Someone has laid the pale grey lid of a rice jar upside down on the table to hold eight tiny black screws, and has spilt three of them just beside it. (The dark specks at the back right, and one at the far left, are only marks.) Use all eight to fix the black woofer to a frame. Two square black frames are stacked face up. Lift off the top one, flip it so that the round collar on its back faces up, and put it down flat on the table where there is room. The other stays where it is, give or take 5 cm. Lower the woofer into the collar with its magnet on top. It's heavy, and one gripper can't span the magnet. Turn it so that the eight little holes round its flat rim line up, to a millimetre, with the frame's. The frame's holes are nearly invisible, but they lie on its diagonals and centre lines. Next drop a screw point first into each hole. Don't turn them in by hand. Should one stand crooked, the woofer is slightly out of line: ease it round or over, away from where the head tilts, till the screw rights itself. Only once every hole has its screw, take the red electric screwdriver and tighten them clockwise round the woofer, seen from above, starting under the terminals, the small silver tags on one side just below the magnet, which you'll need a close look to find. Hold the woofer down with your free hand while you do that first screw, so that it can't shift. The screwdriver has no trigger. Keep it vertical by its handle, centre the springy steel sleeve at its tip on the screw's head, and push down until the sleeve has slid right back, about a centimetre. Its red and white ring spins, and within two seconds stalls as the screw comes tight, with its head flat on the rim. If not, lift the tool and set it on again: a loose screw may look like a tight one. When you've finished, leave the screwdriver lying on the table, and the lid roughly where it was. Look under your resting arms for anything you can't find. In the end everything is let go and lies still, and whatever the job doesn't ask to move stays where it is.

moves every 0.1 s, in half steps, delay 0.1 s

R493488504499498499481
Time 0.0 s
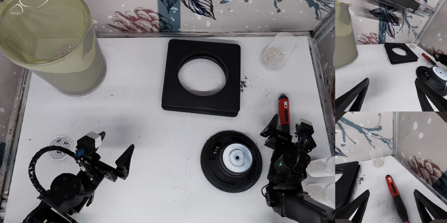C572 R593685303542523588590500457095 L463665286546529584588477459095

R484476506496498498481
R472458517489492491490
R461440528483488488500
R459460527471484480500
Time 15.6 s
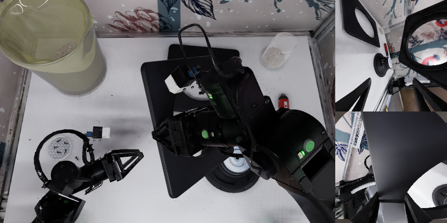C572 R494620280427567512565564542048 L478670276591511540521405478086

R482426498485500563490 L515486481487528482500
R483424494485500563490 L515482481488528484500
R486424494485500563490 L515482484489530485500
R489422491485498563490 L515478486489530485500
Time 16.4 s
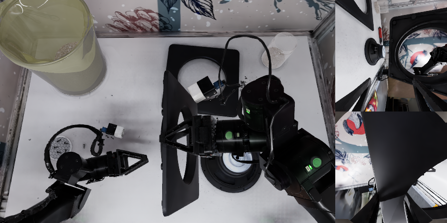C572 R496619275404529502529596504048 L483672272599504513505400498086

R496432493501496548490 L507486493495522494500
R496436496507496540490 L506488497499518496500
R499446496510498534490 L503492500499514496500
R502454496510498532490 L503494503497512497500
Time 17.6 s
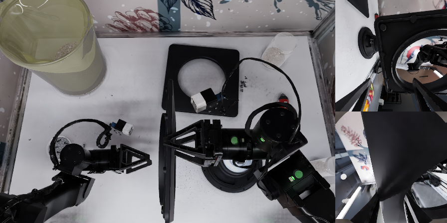C572 R496617273400506500506599491048 L485671272600501500501400504086

R503470500517500509490
R501478501512500508490
R500484500510500505490
R500492500
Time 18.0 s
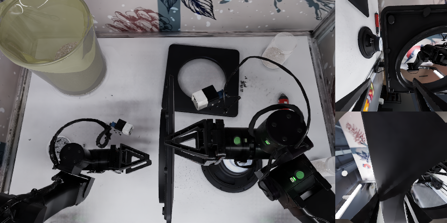C572 R496613273400502500502600498048 L485671272600501499501400504086

hold
hold
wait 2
L525496507
L546494512504500499500
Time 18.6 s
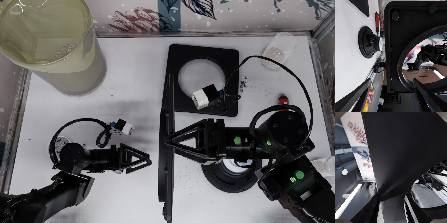C572 R496613273400502500502600498048 L485671272600501499501400504086

L550494513
L549504509
L539508507499494501500
L537508504497494503500
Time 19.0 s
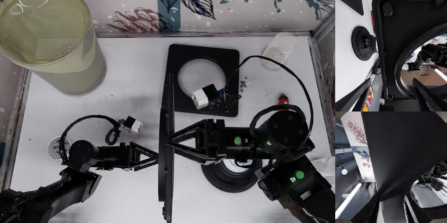C572 R496613273400502500502600499048 L492669272600501496501400501086

L525508507497494503500
L521510505496494501500
L520508504
L521508499
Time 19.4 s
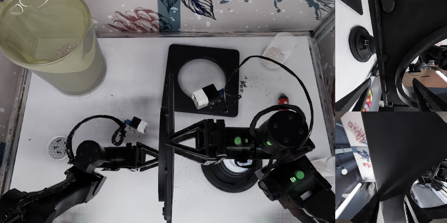C572 R496613273400502500502600499048 L495669272600501497501400502086

L521506499
L523504501
L523504501
L517504501
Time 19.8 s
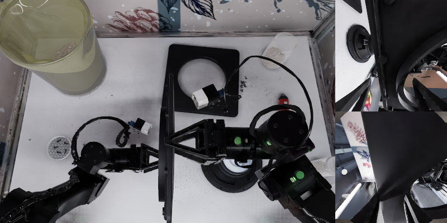C572 R496613273400502500502600499048 L499669271600501497501400502086

L511506503
L506508503
L506508503
L506508503
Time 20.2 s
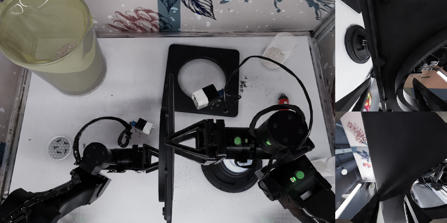C572 R496613273400502500502600499048 L499669271600501498501400502086

L504508502
L504506502
hold
hold
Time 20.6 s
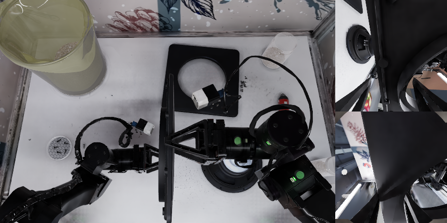C572 R496613273400502500502600499048 L500670272600502499502400503086

hold
L500498500501500499460
L500498500503500500460
L501498499503500500460
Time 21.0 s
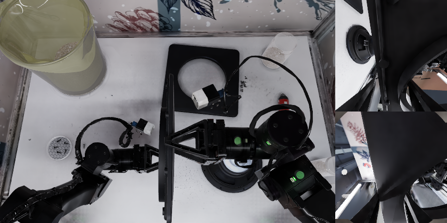C572 R496613273400502500502600499048 L500670272600501499502400503048

L499500499500500500460
L499500499500500500460
L499500499500500500460
hold
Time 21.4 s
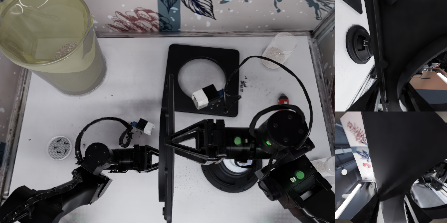C572 R496613273400502500502600499048 L500670272600501499502400503048

hold
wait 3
R500498500500500500540
R500498500500500500540
R499498501500500500540
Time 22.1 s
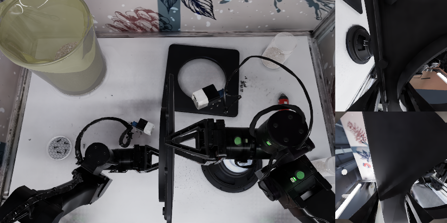C572 R496612272400501500501600500085 L500670272600502499502400504048

R497508503496500498510
R497518506494500497505 L500496500
R497518506493500495500 L500496500
R497518506494500497500 L500496500
